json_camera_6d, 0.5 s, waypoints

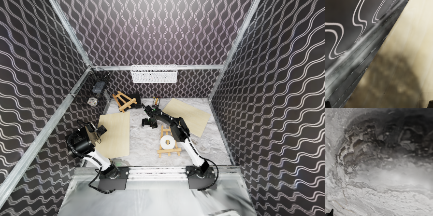R -135 174 990, -40 61 69, 91 18 37, 93. L -571 211 978, -34 -2 94, 75 -61 26, 92. Camera 911, 0 -63 -78
{"right": {"position": [-0.135, 0.174, 0.990], "rotation": [-0.099, -0.773, 0.627, 0.912, 0.181, 0.368], "gripper": 0.093}, "left": {"position": [-0.571, 0.211, 0.978], "rotation": [-0.565, -0.794, -0.226, 0.751, -0.608, 0.257], "gripper": 0.092}}

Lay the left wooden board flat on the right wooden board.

{"right": {"position": [-0.135, 0.174, 0.990], "rotation": [-0.099, -0.773, 0.627, 0.912, 0.181, 0.368], "gripper": 0.094}, "left": {"position": [-0.522, 0.203, 0.980], "rotation": [-0.561, -0.817, -0.131, 0.795, -0.576, 0.191], "gripper": 0.093}}
